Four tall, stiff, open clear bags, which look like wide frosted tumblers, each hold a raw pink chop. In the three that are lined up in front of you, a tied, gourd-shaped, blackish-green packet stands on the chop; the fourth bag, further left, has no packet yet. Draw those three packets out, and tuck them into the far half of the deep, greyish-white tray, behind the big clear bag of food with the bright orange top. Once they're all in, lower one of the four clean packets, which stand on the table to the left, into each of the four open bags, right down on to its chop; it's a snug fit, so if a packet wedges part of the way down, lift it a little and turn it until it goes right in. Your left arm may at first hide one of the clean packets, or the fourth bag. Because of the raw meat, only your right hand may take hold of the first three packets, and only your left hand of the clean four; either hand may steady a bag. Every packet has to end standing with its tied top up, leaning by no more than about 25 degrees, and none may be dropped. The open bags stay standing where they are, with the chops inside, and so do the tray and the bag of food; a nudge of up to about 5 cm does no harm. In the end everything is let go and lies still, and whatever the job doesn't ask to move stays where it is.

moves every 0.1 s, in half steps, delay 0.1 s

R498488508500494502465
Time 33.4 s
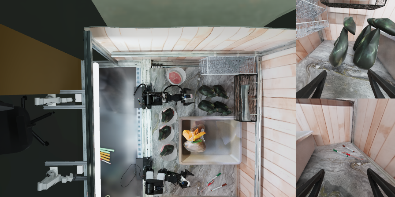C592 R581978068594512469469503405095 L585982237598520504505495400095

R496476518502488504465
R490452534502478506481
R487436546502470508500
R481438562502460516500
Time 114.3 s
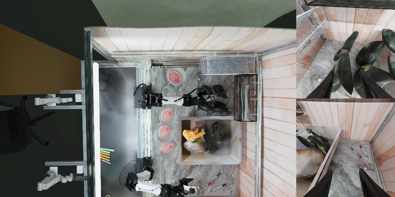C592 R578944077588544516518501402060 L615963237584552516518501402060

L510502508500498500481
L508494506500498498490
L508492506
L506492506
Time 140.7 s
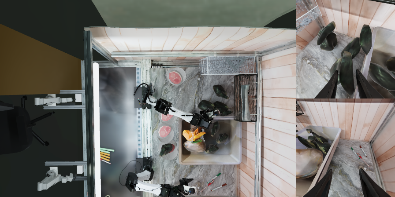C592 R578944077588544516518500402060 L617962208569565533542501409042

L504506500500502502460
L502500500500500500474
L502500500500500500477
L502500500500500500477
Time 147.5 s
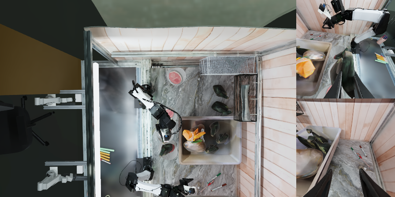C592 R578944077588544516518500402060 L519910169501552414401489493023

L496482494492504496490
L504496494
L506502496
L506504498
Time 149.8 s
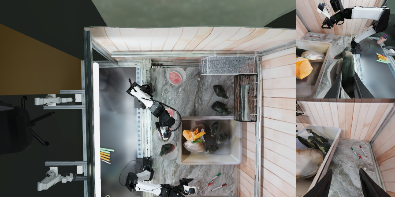C592 R578944077588544516518500402060 L520917171500548412401490494023

L494522510
L492528504502504496490
L492530498
L490538488510500496490
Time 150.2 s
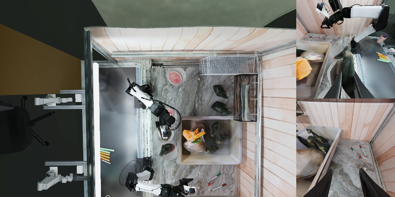C592 R578944077588544516518500402060 L519920171499547412400491496023

L488546482514498494490
L490554478518496492490
L498560478520492492490
L502568478520492490490
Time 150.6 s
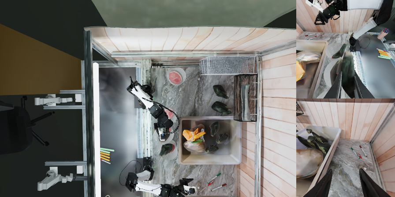C592 R578944077588544516518500402060 L516926167497553415400494500023

L504574478518490490490
L508582478520490490490
L508584480520488490490
L512558488514488492490
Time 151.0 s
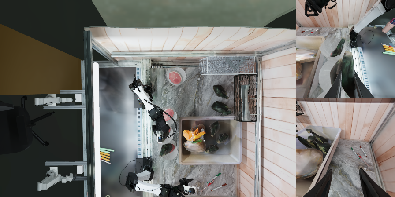C592 R578944077588544516518500402060 L513937163499560420400498501023

L516554496508488494490
L520552500504490496490
L516546502504492496490
L514536504502492496490
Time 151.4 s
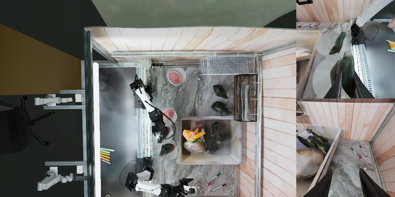C592 R578944077588544516518500402060 L513947162500565424400499499023

L512526504498494494490
L510526504498494494490
L510520506498494494490
L510514506498494494490
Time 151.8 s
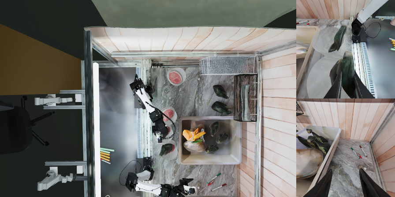C592 R578944077588544516518500402060 L514953162501565424400499498023

L510512506498494494490
L508514506498494494490
L508516506498494494490
L508516506500494494490
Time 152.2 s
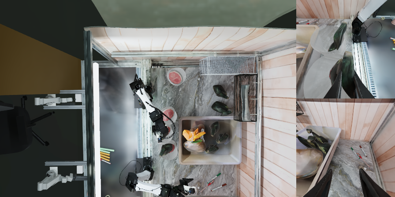C592 R578944077588544516518500402060 L514955161501565424400499498023

L510514506500494496490
L510514506502494498490
L508514508504494498490
L508514508504494498490
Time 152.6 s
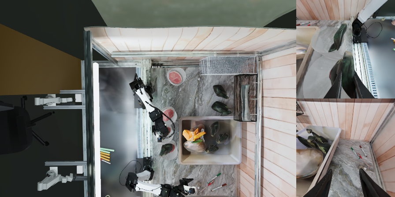C592 R578944077588544516518500402060 L514955161502563423400500498023

L508514510504494498490
L508514510504494498490
L508512510504494498490
L506512508506496498490
